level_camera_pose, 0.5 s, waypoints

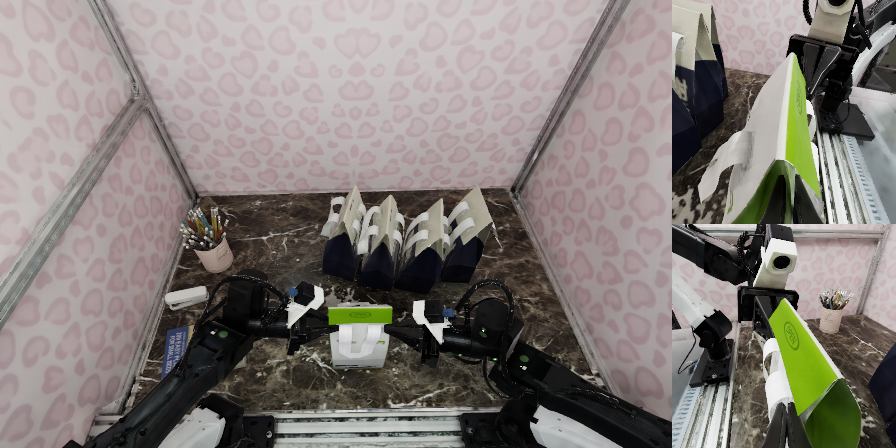R 94 646 262, -97 12 21, 21 0 98, 0. L -19 659 275, 97 25 4, 8 -16 -98, 8. Camera 879, -2 77 63, 100 2 0
R523662316403512521521500598000 L495665319597525504508484402008

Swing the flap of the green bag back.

R521650318406522524525500597000 L495665319597525505509484402000
